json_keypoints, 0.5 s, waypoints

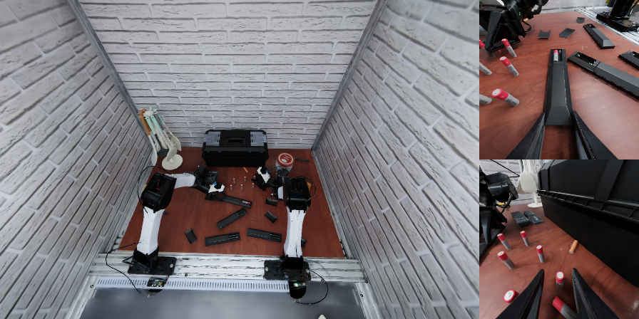R 481 -174 34, 49 84 -23, 86 -51 0, 41. L 355 18 13, -21 -84 -51, -97 24 0, 40. Camera -112 -102 932, 63 2 -77, 3 -100 -1
{"right": {"points": [422.2, -274.1, 62.2, 455.1, -158.0, 34.3, 507.8, -189.1, 34.0]}, "left": {"points": [379.3, 118.5, 73.3, 325.3, 25.2, 12.6, 383.8, 10.8, 12.6]}}

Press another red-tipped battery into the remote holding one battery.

{"right": {"points": [426.8, -274.6, 62.1, 461.1, -159.4, 34.1, 510.7, -188.7, 33.7]}, "left": {"points": [379.5, 118.6, 73.2, 330.4, 24.0, 12.6, 378.9, 12.1, 12.6]}}
